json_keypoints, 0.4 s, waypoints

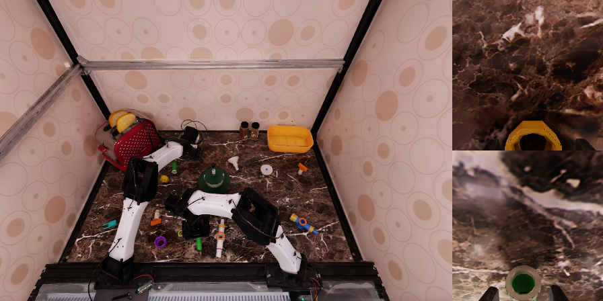R 131 50 23, -22 -3 -98, 17 -99 -1, 38. L 556 101 19, 49 -10 -87, -21 -98 -1, 55. Camera -131 -52 878, 64 -1 -77, -1 -100 1
{"right": {"points": [156.4, 53.8, 140.6, 125.6, 78.8, 23.6, 135.4, 21.3, 23.3]}, "left": {"points": [497.6, 112.4, 122.9, 548.4, 64.0, 18.7, 563.9, 137.1, 19.1]}}

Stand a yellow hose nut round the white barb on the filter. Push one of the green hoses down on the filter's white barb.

{"right": {"points": [155.7, 54.7, 139.0, 125.3, 78.5, 22.0, 134.6, 23.8, 21.6]}, "left": {"points": [496.0, 113.7, 122.2, 548.6, 66.7, 18.8, 562.9, 136.0, 18.9]}}
